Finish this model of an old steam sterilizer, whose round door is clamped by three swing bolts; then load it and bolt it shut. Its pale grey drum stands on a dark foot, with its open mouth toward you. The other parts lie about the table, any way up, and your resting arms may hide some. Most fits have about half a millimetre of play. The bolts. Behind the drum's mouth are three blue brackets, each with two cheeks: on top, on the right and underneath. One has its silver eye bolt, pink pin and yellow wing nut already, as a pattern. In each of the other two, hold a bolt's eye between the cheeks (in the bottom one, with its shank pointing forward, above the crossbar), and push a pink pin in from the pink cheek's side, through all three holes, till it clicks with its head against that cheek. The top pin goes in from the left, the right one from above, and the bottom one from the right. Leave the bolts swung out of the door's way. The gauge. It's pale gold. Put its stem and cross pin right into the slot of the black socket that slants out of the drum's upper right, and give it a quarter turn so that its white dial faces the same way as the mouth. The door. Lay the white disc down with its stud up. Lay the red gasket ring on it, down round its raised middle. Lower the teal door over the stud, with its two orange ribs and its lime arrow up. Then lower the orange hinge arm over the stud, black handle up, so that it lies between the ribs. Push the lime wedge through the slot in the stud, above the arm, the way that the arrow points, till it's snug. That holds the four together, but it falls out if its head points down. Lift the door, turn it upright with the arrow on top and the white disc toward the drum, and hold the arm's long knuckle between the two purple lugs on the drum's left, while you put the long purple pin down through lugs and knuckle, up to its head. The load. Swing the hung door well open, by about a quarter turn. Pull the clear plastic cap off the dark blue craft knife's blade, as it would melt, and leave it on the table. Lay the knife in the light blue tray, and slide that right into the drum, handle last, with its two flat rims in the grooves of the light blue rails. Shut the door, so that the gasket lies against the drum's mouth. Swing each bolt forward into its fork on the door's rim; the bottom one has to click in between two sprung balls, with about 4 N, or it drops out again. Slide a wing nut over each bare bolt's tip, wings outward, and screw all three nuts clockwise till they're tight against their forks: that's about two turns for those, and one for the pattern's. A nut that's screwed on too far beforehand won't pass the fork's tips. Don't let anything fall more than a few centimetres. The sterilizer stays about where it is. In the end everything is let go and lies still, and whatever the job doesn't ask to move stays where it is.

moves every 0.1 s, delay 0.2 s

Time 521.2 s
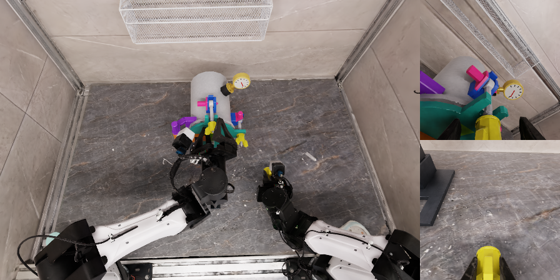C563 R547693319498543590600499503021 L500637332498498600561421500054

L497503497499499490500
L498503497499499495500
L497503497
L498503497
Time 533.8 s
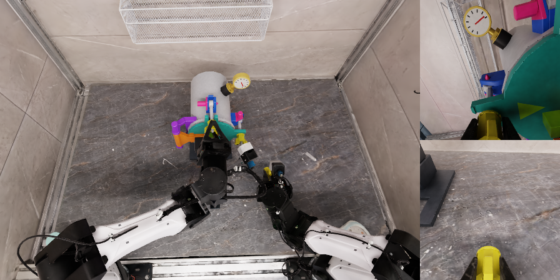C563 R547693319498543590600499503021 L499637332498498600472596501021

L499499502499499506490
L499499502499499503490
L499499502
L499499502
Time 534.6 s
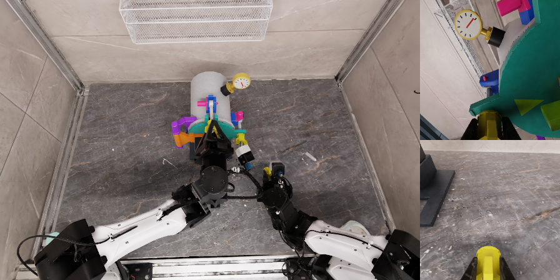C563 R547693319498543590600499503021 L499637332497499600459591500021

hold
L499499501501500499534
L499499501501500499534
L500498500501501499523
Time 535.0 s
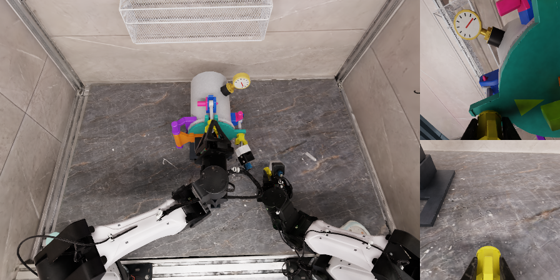C563 R547693319498543590600499503021 L499637333497499600459591499027

L503498498
L504498497
L503498497
L502499496
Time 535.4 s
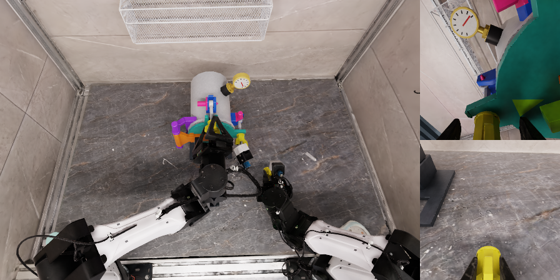C563 R547693319498543590600499503021 L498637333496499600459591499054

L501499495
L501500495501501477500
L501500496501502455500
L500501496501502436500
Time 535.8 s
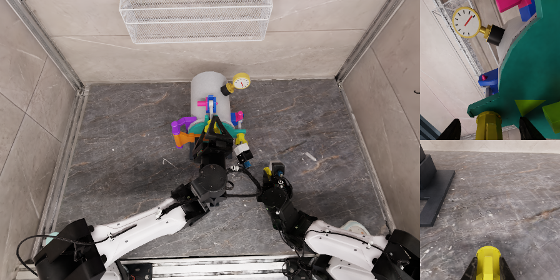C563 R547693319498543590600499503021 L498637333496499600461592500054

L500501497501502427500
L500502497500503422500
L500503497500503419500
L501503497500503418500
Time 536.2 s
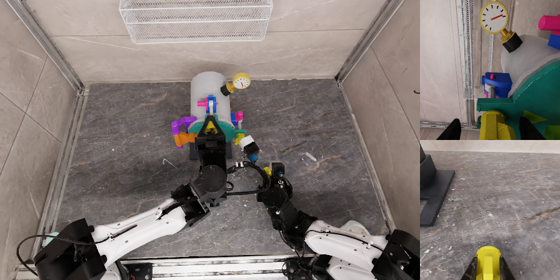C563 R547693319498543590600499503021 L498636333497498600515599503054

L501503497500503418500
L501503497500503418500
L501504497500503418500
L501505497500503418500
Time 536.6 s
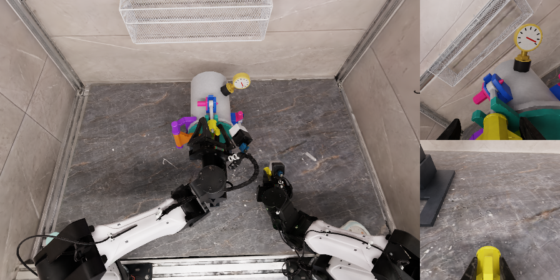C563 R547693319498543590600499503021 L498636333497497600580560504054

L501505497499503418500
L501506497499503419500
L501507497499503419500
L501507497499503420500
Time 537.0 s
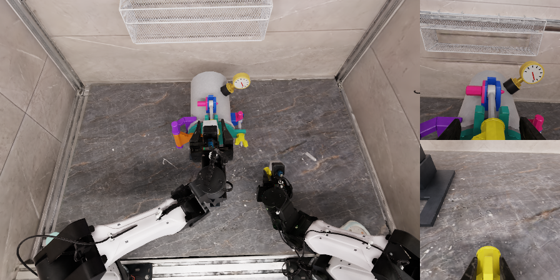C563 R547693319498543590600499503021 L498635333497497600599485503054

L501507498499503420500
L501507498499502443500
L501508498498501465500
L501508498498500484500
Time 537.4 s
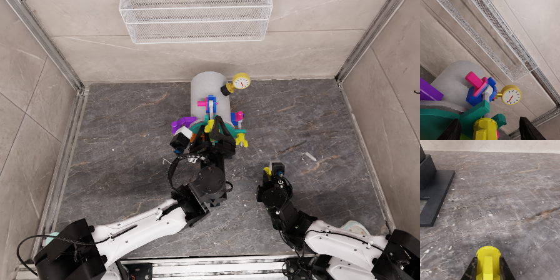C563 R547693319498543590600499503021 L499635333497496600559420499054

L500508498498500493500
L501508498
L501508498
L500508498498499503500
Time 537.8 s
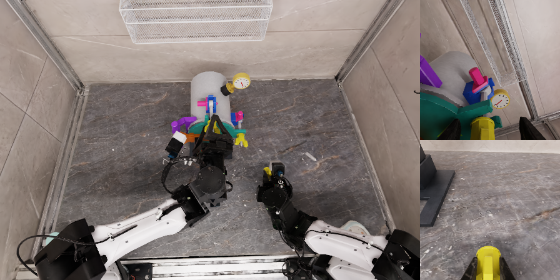C563 R547693319498543590600499503021 L499635333497496600539408498054

L500508499498499504500
L500507499499499504500
L500505500499500503500
L500504500
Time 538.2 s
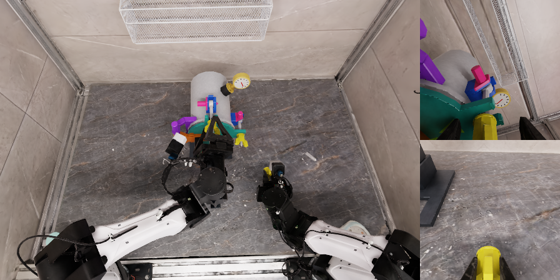C563 R547693319498543590600499503021 L499636332497497600538408499054

L501502501
hold
hold
hold
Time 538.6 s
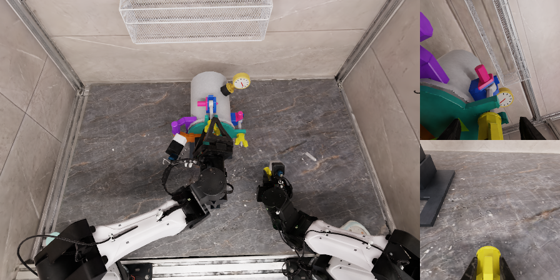C563 R547693319498543590600499503021 L499637332496498600539408499054

L501500500500500500460
L500500500500500500460
L500499500500500500474
L500500500500500500488
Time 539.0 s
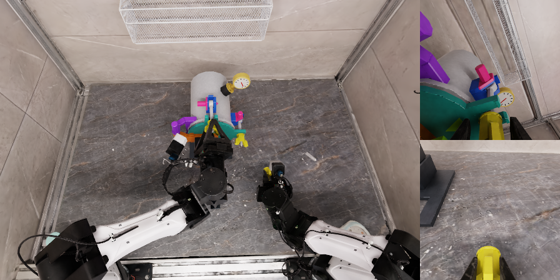C563 R547693319498543590600499503021 L499637332496498600540408499029

L500500500500500500489
L500500500500500500489
L500500500500499522490
L500500501500499545490
L500500501500498563490
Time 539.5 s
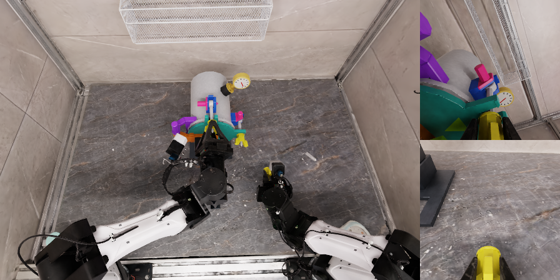C563 R547693319498543590600499503021 L499637332497498600542409499022

L500500501500498573490
L499500501500497578490
L499501501500497580490
L499501501500497581490
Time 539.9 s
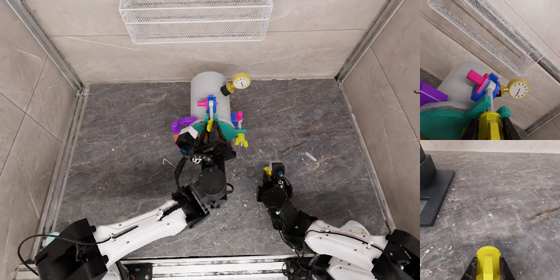C563 R547693319498543590600499503021 L499637332497497600583444501022

L498501501500496582490
L498501501500496583490
L498501501500496583490
L498501501500496582490
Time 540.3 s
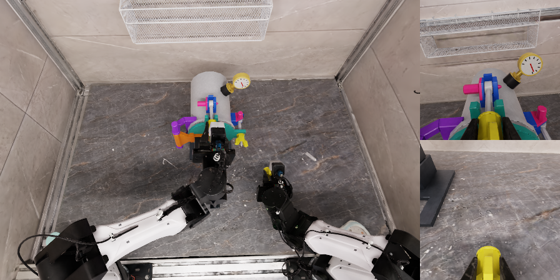C563 R547693319498543590600499503021 L499637332498497600598518502022

L497501501500496582490
L497501501500495582490
L496501501500495582490
L496500501500495581490
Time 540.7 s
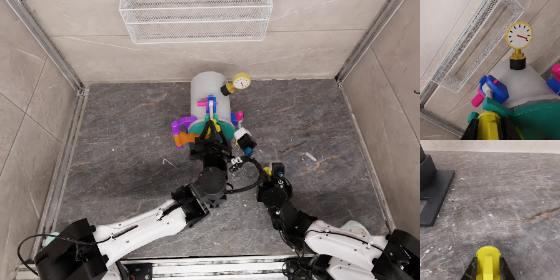C563 R547693319498543590600499503021 L500637333499497600556583503022

L496500501501495581490
L496499501500496558490
L496498501500496535490
L496498501500497517490
